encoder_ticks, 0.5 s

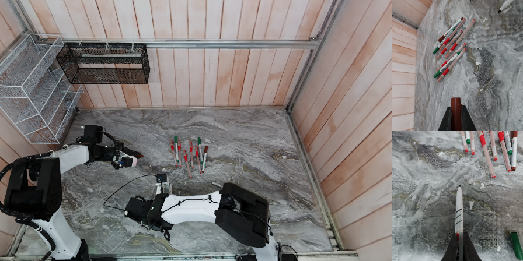R joints 73 112 74 -43 40 65, 212 29 59, 64 -7 -76, 4 -99 13, 9. L joints 0 105 62 -19 55 111, 387 167 99, 27 -81 -51, -69 21 -69, 12. Camera -129 -61 878, 64 -1 -77, -2 -100 0
2879,3325,2895,1554,2500,2783,9,2052,3238,2752,1829,2672,3309,12

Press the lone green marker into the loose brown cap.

2734,3030,2600,1897,2318,2323,0,2052,3238,2752,1829,2672,3309,0
